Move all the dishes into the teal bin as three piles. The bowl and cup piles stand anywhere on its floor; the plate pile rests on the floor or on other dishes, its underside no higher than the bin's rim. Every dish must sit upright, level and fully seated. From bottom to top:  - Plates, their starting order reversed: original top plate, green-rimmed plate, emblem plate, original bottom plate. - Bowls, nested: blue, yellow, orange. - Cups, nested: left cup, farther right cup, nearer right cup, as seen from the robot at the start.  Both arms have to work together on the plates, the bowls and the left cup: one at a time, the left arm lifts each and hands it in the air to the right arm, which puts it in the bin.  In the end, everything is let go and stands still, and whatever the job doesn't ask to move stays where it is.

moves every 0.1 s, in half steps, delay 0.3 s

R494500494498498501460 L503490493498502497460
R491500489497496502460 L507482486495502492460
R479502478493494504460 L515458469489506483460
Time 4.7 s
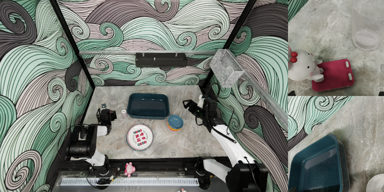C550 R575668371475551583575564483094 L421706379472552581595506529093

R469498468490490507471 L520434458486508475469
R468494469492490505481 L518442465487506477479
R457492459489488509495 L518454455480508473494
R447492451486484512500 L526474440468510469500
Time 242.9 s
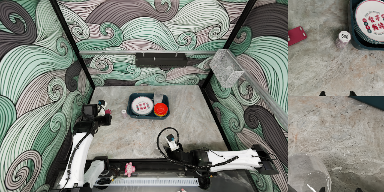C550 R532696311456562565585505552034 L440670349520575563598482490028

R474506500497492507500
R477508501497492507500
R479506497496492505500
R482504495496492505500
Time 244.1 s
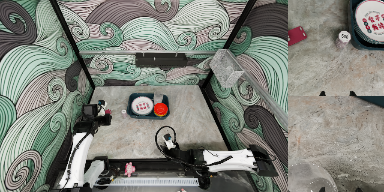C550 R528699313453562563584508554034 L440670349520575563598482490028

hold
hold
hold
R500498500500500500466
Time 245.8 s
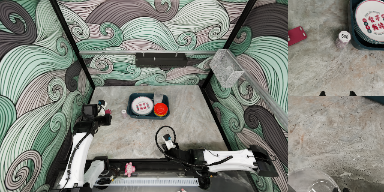C550 R528699312452563561583508556008 L440670349520575563598482490029

R504372576499500498493
R502382580497496495493
R495396584497490495493
R491400589498488497493
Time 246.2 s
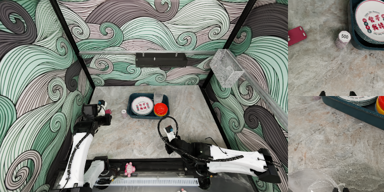C550 R528683318454562564585510552008 L440670349520575563598482490029

R489420581499486498494
R484434575499486503494
R484446570501486504494
R482454550502486506494
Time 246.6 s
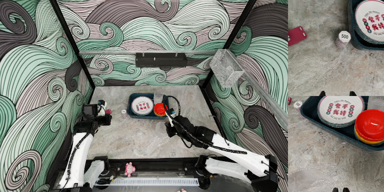C550 R532666337461565565589508545008 L440670349520575563598482490029

R482456557504488507494
R482458564504490507494
R483460583505492508494
R484462568507492507494
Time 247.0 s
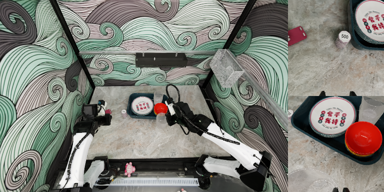C550 R533662348463568563589507544007 L440670349520575563598482490029

R482462567508492509494
R480456575511492510494
R482454593512494511494
R485458576511494510494
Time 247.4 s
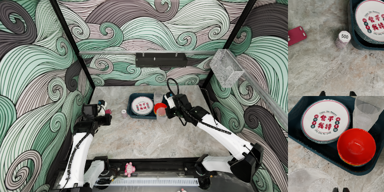C550 R534662358466571562590506543007 L440670349520575563598482490029

R483460576511494510494
R480454580512494511494
R483456595512494511494
R487462578511494510494
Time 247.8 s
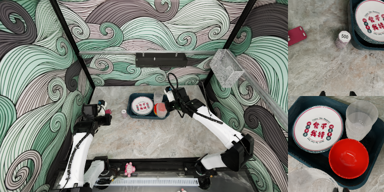C550 R535663370467572561591506541007 L440670349520575563598482490029

R485464576510494508494
R485462579510494508494
R485460594510496508494
R490468573507496507494
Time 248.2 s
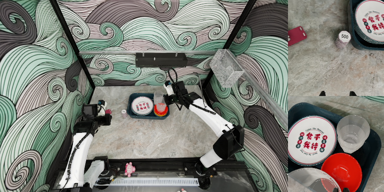C550 R536662383468572562591506540007 L440670349520575563598482490029

R491474570506496506494
R491474570506494506494
R491468585506496506494
R493474569506496506494
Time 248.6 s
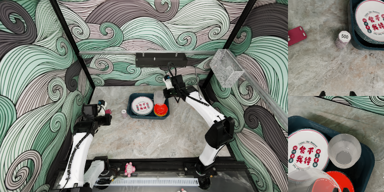C550 R536661396469571563592506538007 L440670349520575563598482490029

R492478558503496505494
R491482544503494505494
R489476545504494507494
R492480539504494507494
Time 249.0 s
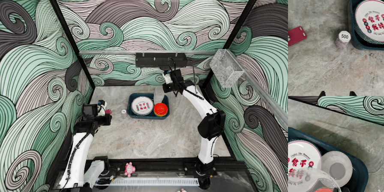C550 R536661408470571564593506537007 L440670349520575563598482490029

R493480533504494507494
R491480527504494507494
R489480519506494506494
R489482517506494506494
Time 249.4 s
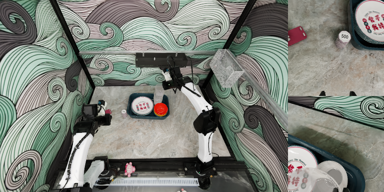C550 R537661414471572563593506536007 L440670349520575563598482490029

R488486515506494506494
R489488519506494506494
R490490521506494506494
R490486518507494507494
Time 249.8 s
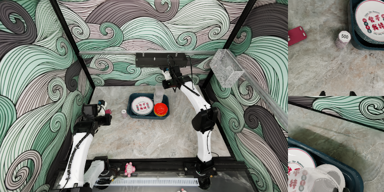C550 R537661416471572563593506536007 L440670349520575563598482490029

R490480514507494507494
R489476512507494507494
R488474510509494506494
R488476510509494506494
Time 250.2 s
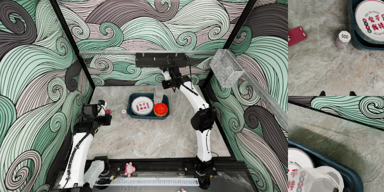C550 R537664418472573562593506536007 L440670349520575563598482490029

R487476509507494507494
R489478509507494507494
R491480508506496506494
R496490505505498504494
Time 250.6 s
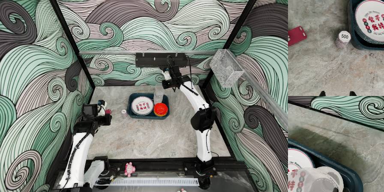C550 R537663418471573562593506536007 L440670349520575563598482490029

R496496505
R498498504
hold
R502504499
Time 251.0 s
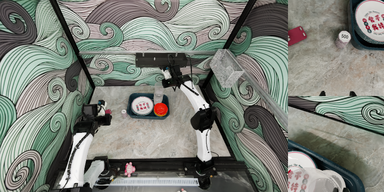C550 R536660419468570564592507538007 L440670349520575563598482490029

R502504499
R502506499
R503504498
R502504496
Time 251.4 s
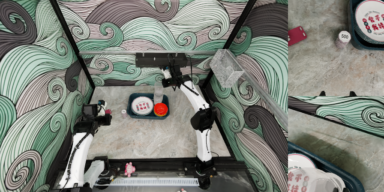C550 R535660419467569564592507539007 L440670349520575563598482490029

hold
R502496499
R502490499
R500490500
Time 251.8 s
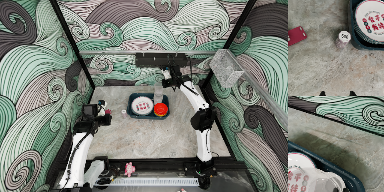C550 R535661419467570564592508539007 L440670349520575563598482490029

R500490500
R502490499
R500490500
R500490500
R502496499
R503502501504500499494
R502504499
R502508499
R502500499
R502494499
